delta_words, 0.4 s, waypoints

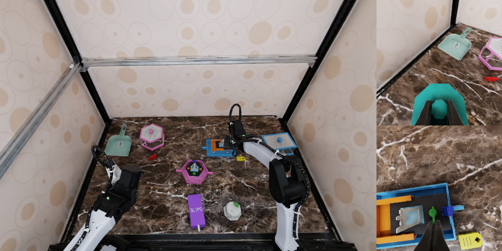R 227 827 622, 3 81 58, 99 7 -14, 2. L -297 715 371, -51 50 69, 81 1 59, 18. Camera 907, -1 74 67, 100 1 0

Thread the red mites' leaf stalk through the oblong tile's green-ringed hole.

R down 2 near 1 tipaway 0 open 12 L right 0 tipaway 0 close 18
